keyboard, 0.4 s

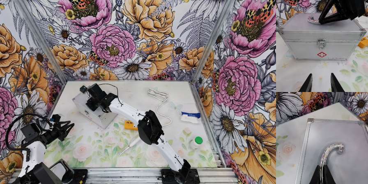R -300 690 508, -67 62 41, 51 -2 86, 11. L -392 721 373, 51 35 78, 84 -1 -54, 31. Camera 868, 1 76 65, 100 -1 0

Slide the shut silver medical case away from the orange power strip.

R> f12 l1 x11 L> x1
